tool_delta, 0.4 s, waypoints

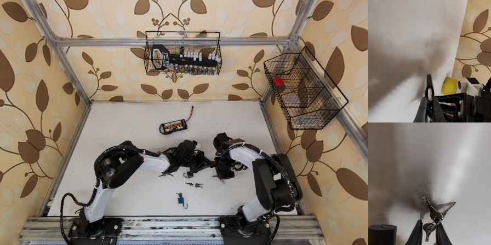R 164 862 373, -8 100 -3, 17 -1 -99, 15. L 118 841 422, 85 51 13, 50 -86 9, 4. Camera 892, -1 78 63, 100 1 0

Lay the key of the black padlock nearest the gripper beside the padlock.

R498502514501502504485 L497483507505499498496
